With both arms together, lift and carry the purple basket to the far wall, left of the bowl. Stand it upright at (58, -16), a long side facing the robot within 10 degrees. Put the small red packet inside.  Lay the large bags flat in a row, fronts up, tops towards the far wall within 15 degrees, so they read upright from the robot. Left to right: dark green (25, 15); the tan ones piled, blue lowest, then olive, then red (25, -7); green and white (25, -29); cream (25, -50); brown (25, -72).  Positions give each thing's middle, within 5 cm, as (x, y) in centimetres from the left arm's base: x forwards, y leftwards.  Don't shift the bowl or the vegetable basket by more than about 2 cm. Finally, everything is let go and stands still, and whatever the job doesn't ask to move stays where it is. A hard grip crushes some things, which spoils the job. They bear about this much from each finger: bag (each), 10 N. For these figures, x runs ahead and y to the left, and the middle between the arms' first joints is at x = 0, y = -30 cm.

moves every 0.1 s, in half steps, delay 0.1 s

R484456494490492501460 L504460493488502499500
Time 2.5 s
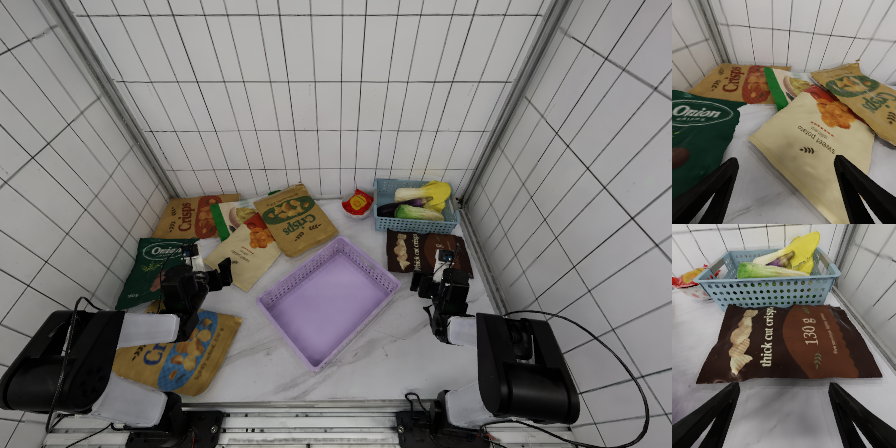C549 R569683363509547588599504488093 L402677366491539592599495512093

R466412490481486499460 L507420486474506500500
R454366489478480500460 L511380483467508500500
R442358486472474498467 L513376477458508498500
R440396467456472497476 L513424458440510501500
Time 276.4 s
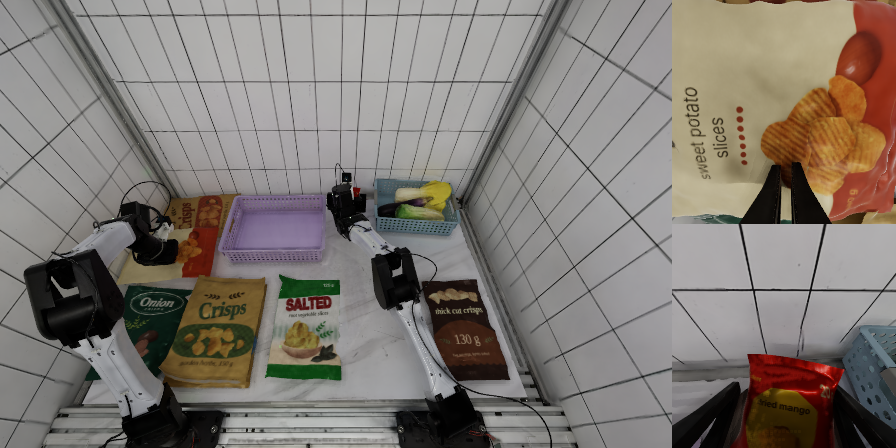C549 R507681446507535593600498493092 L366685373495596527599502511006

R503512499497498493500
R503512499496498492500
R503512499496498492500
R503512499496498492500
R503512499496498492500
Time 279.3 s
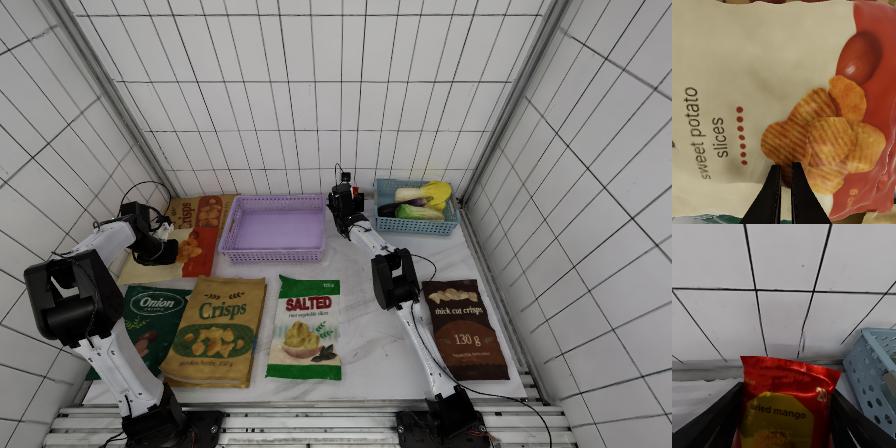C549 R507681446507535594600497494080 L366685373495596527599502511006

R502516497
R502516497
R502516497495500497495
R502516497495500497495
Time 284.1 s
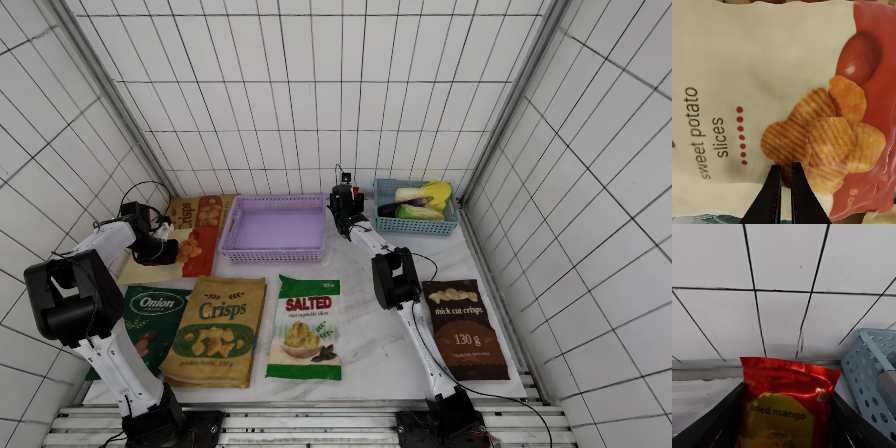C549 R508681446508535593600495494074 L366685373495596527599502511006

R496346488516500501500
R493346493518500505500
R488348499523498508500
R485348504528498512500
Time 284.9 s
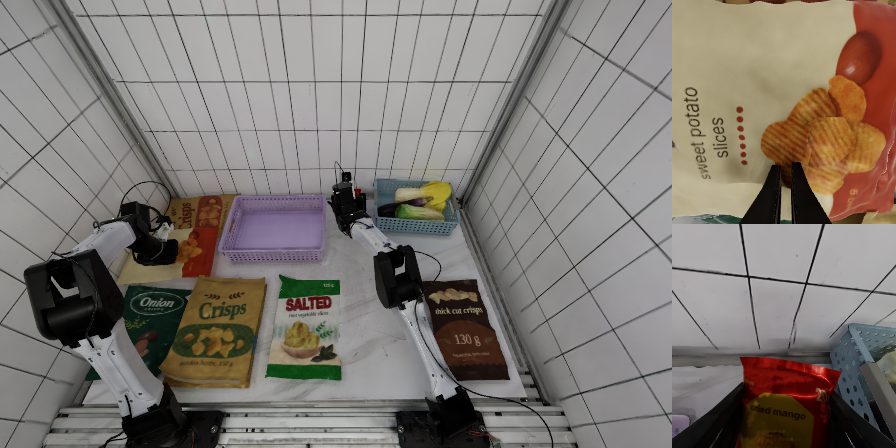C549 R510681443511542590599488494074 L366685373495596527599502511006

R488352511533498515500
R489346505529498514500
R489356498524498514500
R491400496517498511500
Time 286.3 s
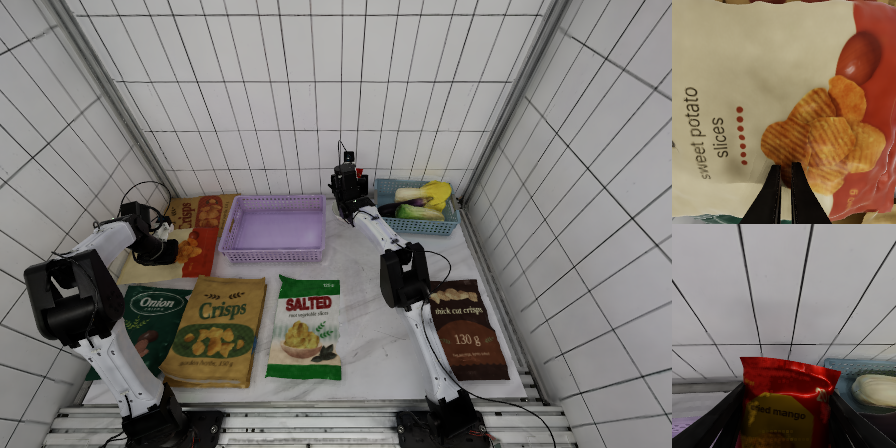C549 R509657443508531595600495493074 L366685373495596527599502511006

R498514503
R501514503
R501514503
R502512501
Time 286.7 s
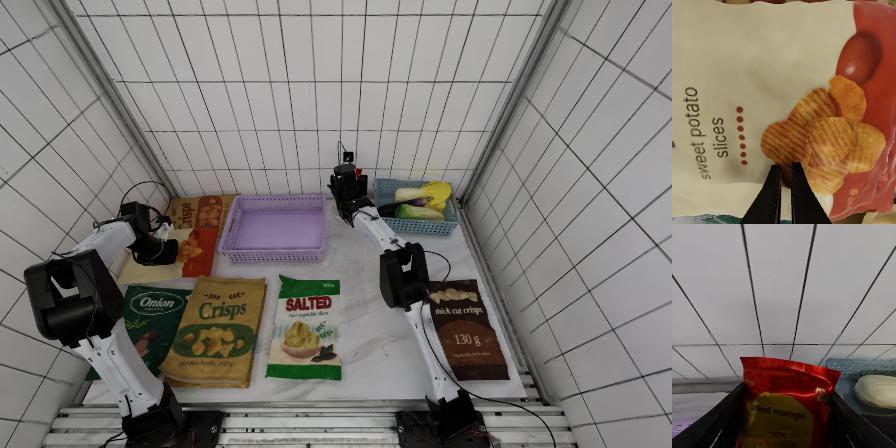C549 R509658443508531595600496493074 L366685373495596527599502511006

R502506501
hold
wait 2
R476502482494492498500
R452504464488482499500
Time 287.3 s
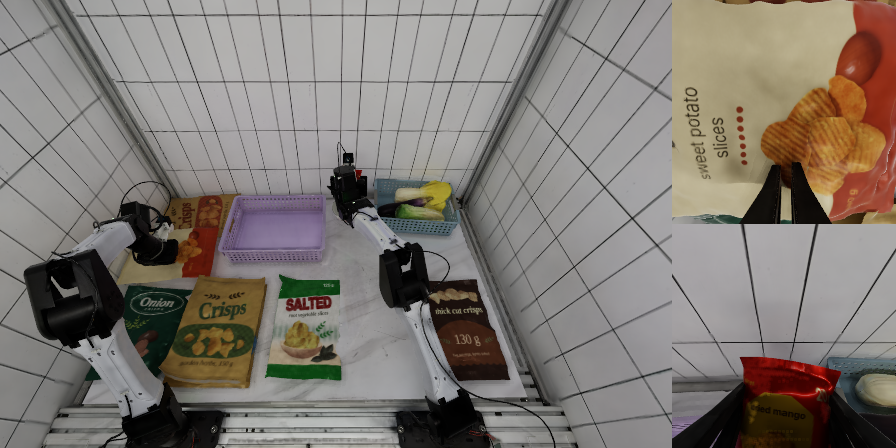C549 R509659443508531595600496494074 L366685373495596527599502511006

R432504447483474501500
R418476436484468502500
R416436435489468505500
R422418436493468507500
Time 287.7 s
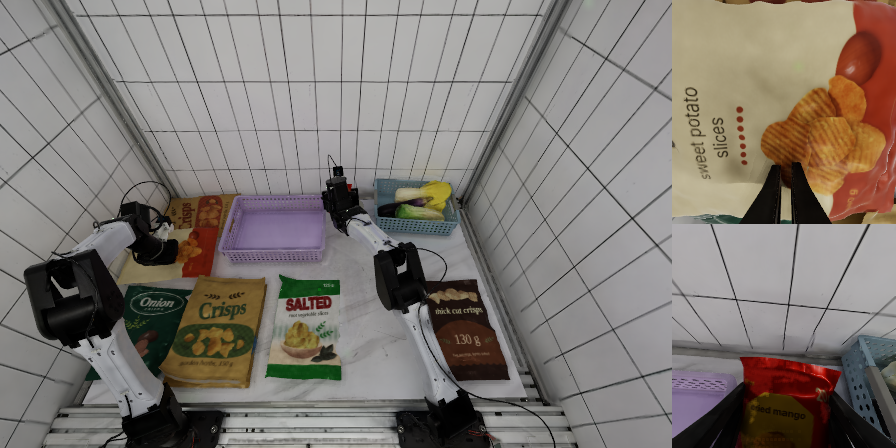C549 R499671436497543590600493506074 L366685373495596527599502511006

R427424437493470507500
R426450434489470502500
R427472433486470500500
R449480447487476498500
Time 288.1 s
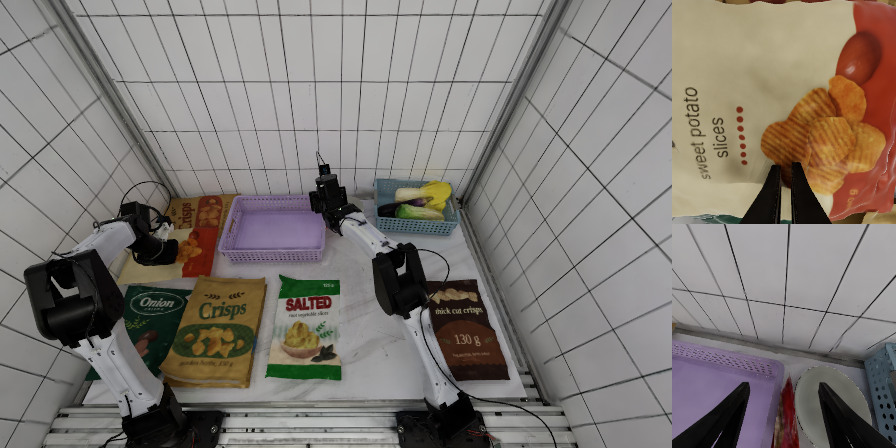C549 R486664429482546587598498521072 L366685373495596527599502511006

R500500500500500500500
R500500500500500500500
R503494502
hold
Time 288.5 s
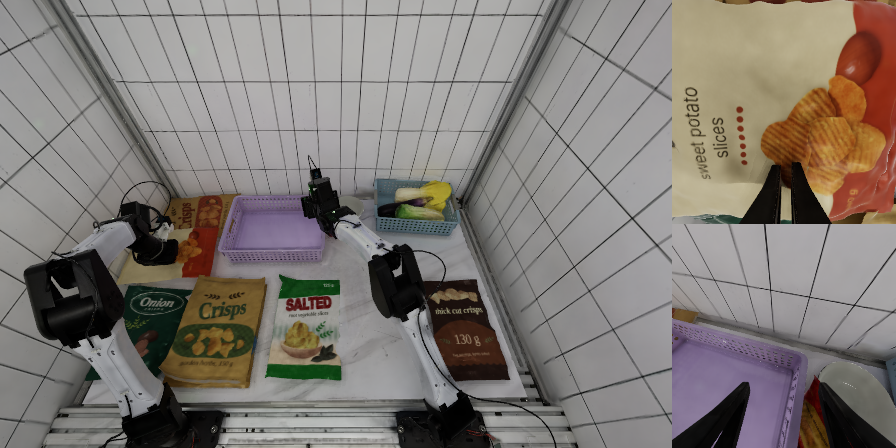C549 R480666425476548584596499527072 L366685373495596527599502511006

R511498502
R509476501
R508456498503502499500
R508434496
R513422492504502501500
R532418478498498499500
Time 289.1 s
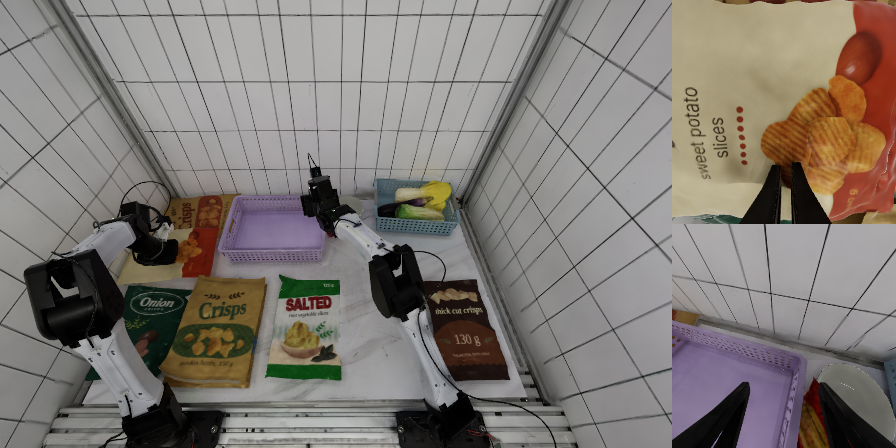C549 R480664425476548584596499527072 L366685373495596527599502511006

R549416463491494496500
R564414447484490494500
R576418440480488494500
R560440449483488493500
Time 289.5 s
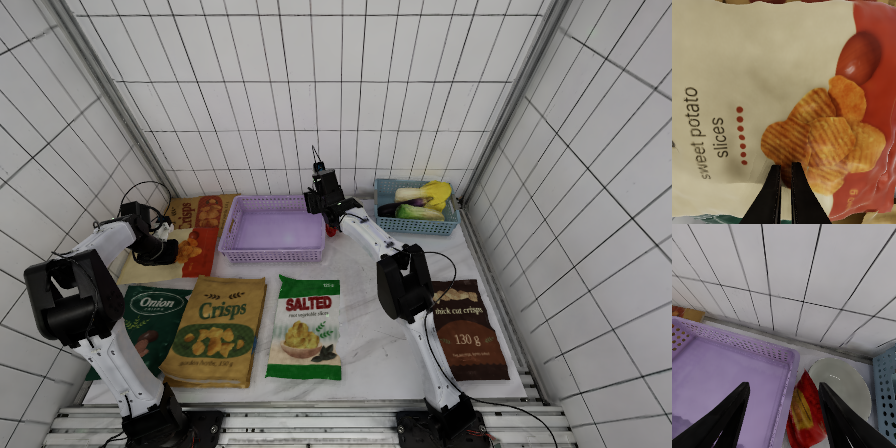C549 R487656421475553581596500529072 L366685373495596527599502511006

R550470447481486492500
R541496446479484491500
R535506439478484490500
R524490453486486493500
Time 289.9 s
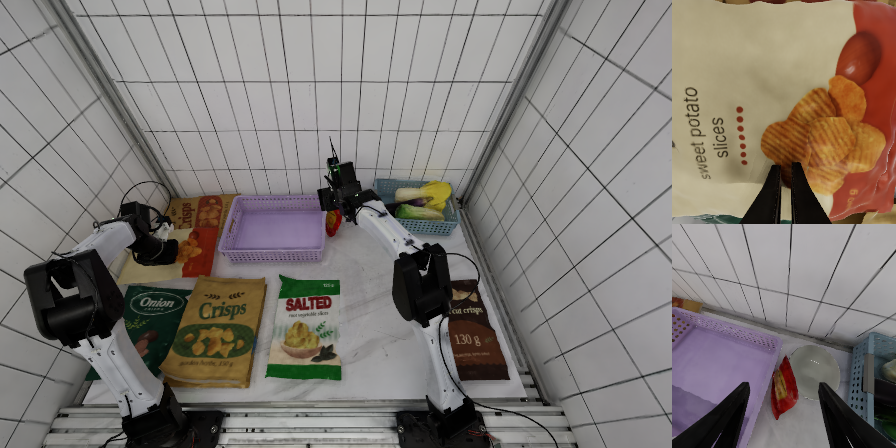C549 R495655417475560576595500532072 L366685373495596527599502511006

R522474459492488494500
R522468464495490497500
R524470463495490497500
R525470466495492497500
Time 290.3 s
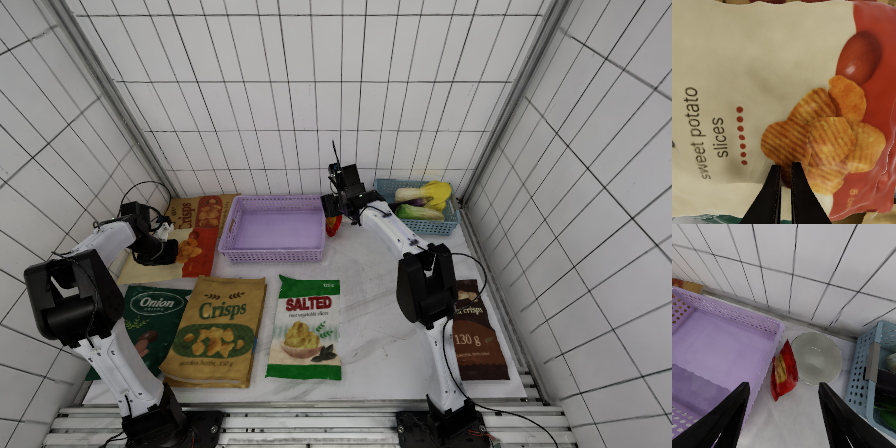C549 R497658412473566570593500536072 L366685373495596527599502511006

R524472468495492497500
R519472467495492497500
R519474467495492497500
R518472469498492496500
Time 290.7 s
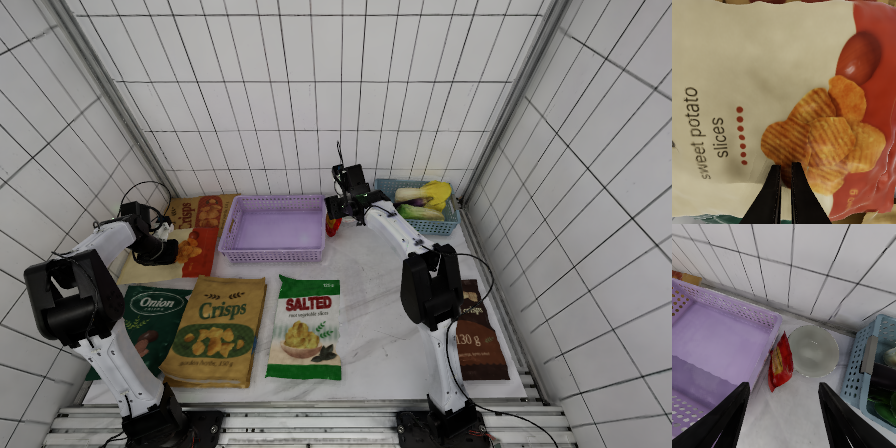C549 R499659410472568567593501538072 L366685373495596527599502511006

R515470474499492497500
R511466476499494497500
R508464481
R506464480
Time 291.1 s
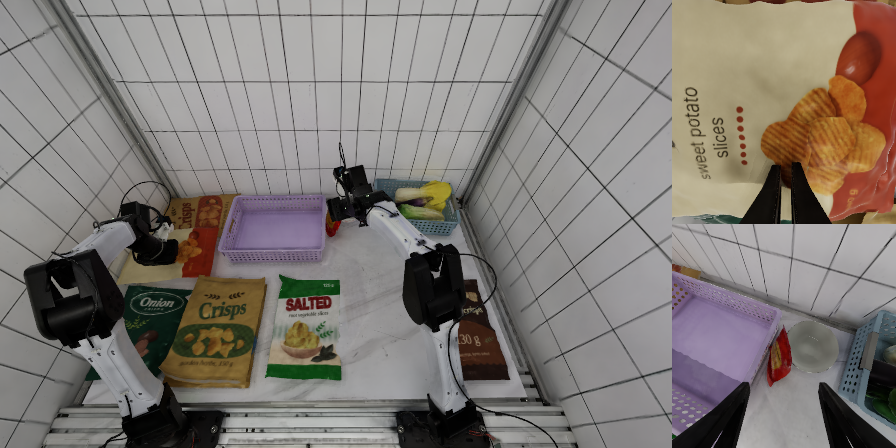C549 R500660409472570566592500539072 L366685373495596527599502511006

R507462483
R507460483
R504462486
R504472491
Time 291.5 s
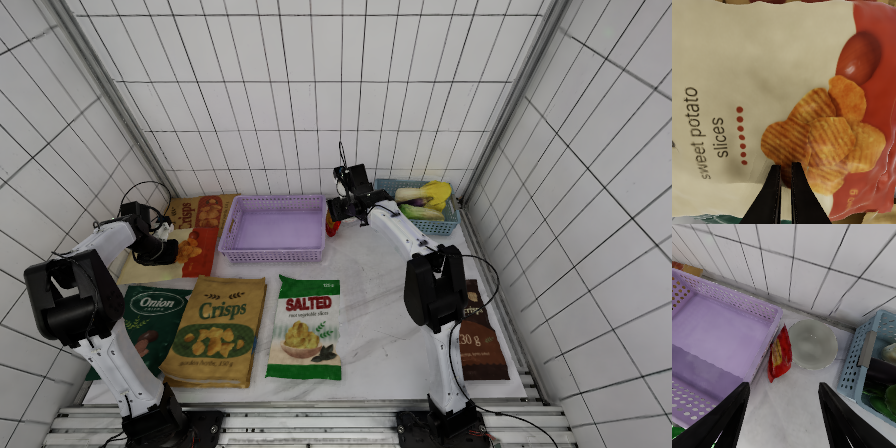C549 R501657408472570566592500540072 L366685373495596527599502511006

R503492495
R503508499
R502512501
R499510502
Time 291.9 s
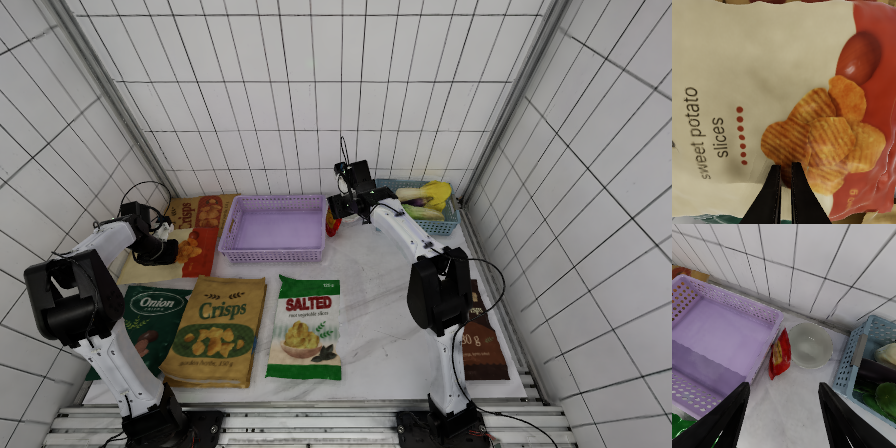C549 R501653407471569566591500541072 L366685373495596527599502511006

R499510502
R499508502
R499508502
R499508502
R499508502
R499508502
R506524499498494513500
R514542497496488524500
R522552496495482533500
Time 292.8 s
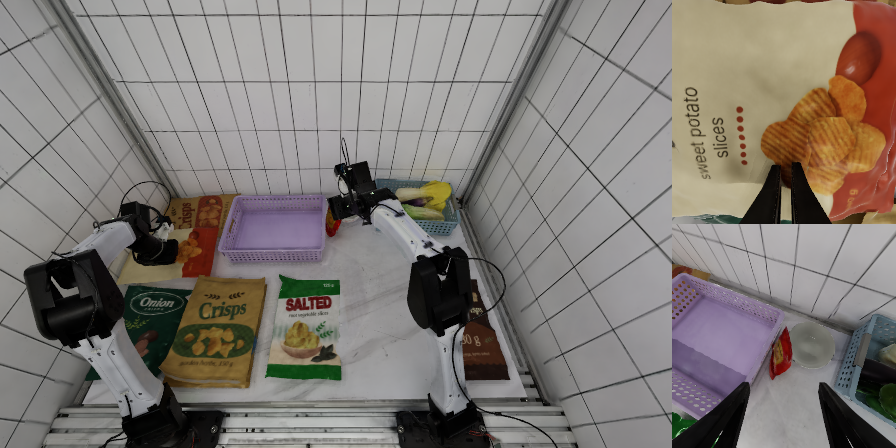C549 R502660406467571563590504543072 L366685373495596527599502511006

R522526500500482540500
R504496508507480543500
R489484509510480543500
R480472508512484532500
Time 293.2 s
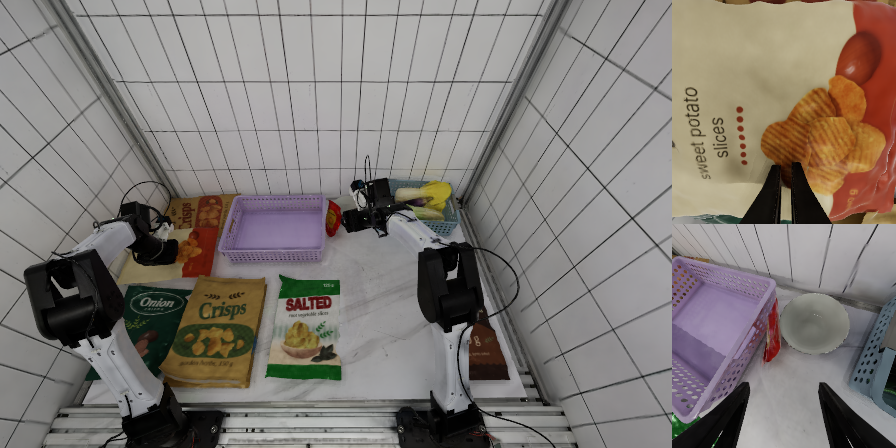C549 R510671406453568557586521546072 L366685373495596527599502511006

R477482506508486527500
R481494507503488524500
R488506507500490522500
R492514504499492516500
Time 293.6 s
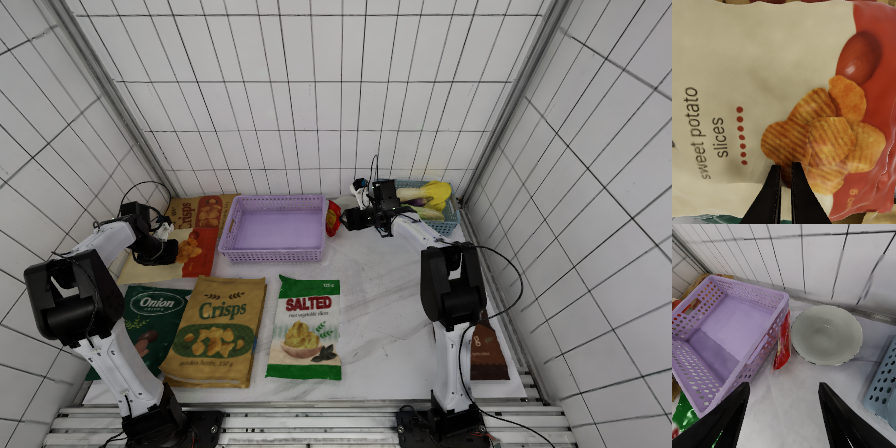C549 R507668406443561556581528552072 L366685373495596527599502511006

R497528505496494514500
R493532503494496513500
R493534503494494513500
R493534503494494513500
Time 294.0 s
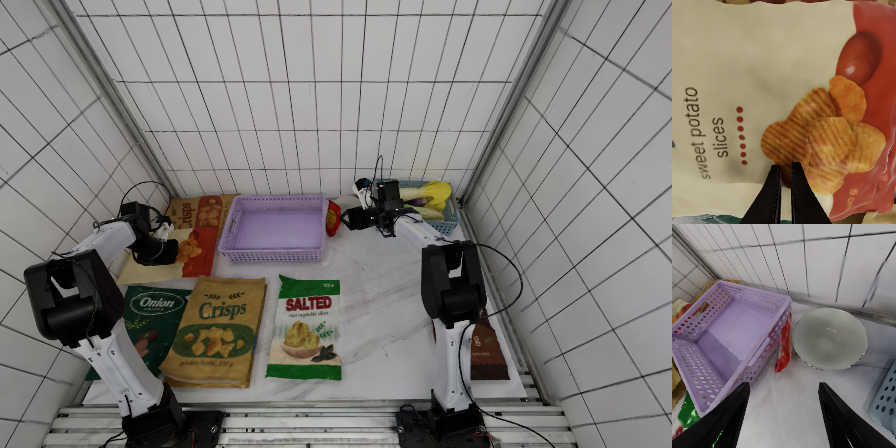C549 R507670407438557554578532554072 L366685373495596527599502511006

R495532504494494513500
R496526502493498510500
R494520501496498507500
R494514501497498505500
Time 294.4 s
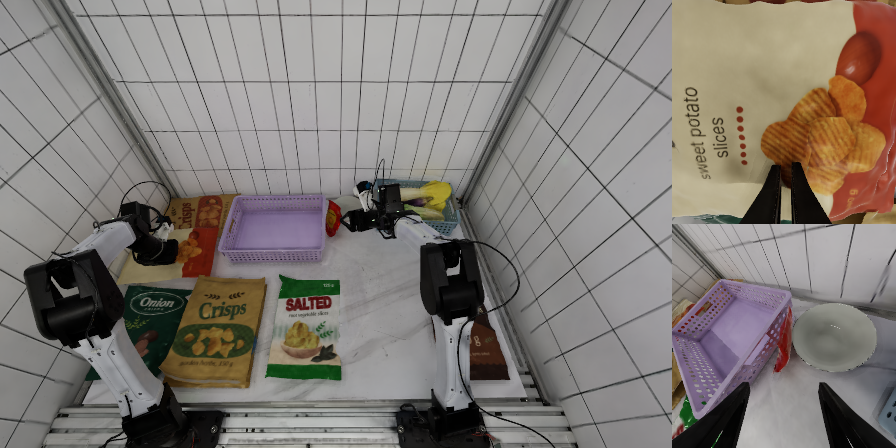C549 R507672408436556552576536555072 L366685373495596527599502511006

R497512501
R496514499
R494514501
R496514499
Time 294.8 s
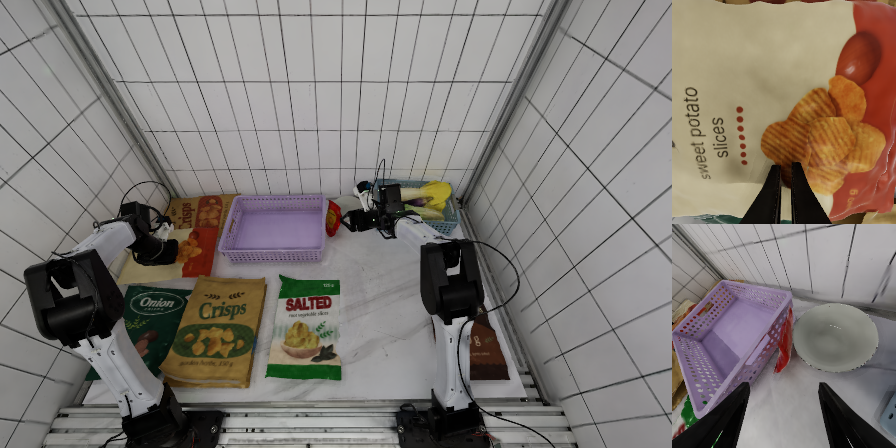C549 R507673408435555552575537555072 L366685373495596527599502511006

R497510501
hold
hold
hold
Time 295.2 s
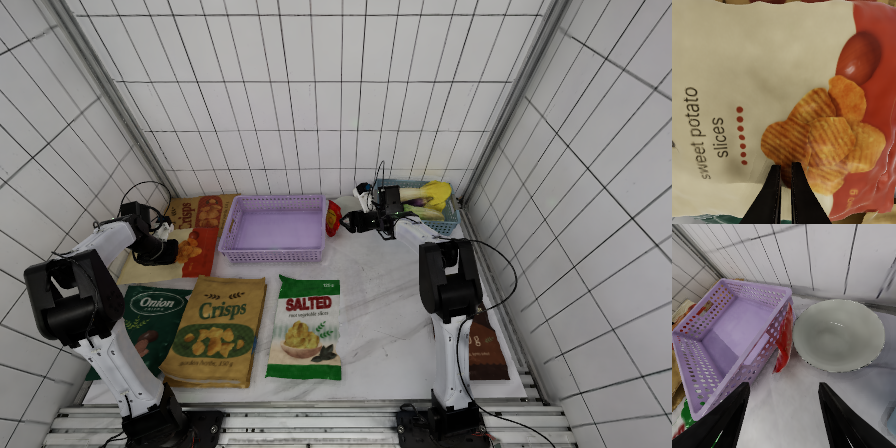C549 R507674408434556551575538555072 L366685373495596527599502511006

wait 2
R497502505500502500490
R492504509
R489506512500504500471
R488504514501504498475
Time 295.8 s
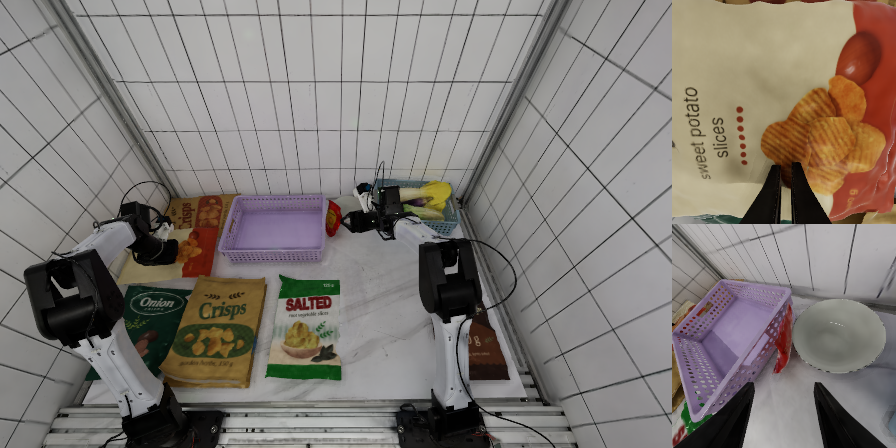C549 R507676408434556551575539554052 L366685373495596527599502511006

R485496519503506499487
R481490521506506499500
R482486519506504499500
R487486516507504497500
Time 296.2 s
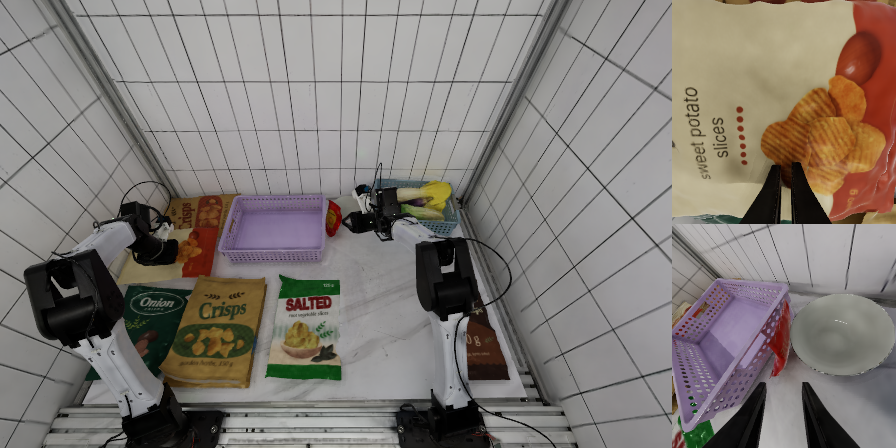C549 R505677409435556551575540552039 L366685373495596527599502511006

R494488513505504496500
R496488509505504496500
R496488509
R494488508
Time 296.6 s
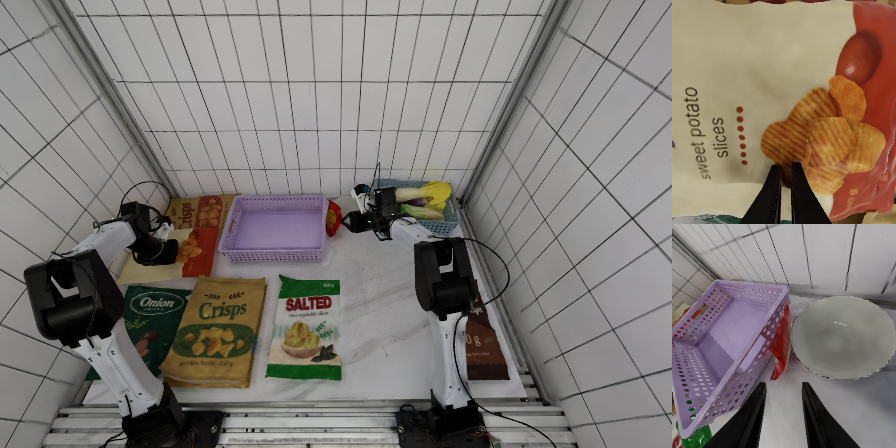C549 R505677410435556552576540552039 L366685373495596527599502511006

R494488508
R497490505
R499496502
R502500501
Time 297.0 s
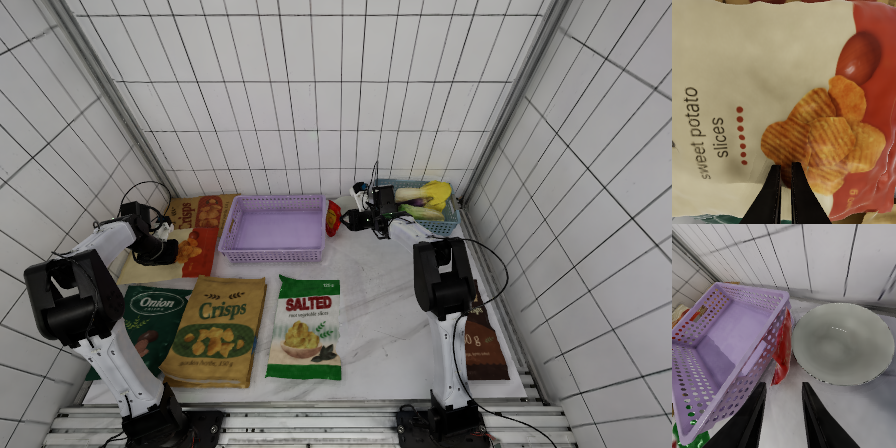C549 R504676411436556553577538552039 L366685373495596527599502511006

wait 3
R489504505
R476510511
R469516518
R466526518
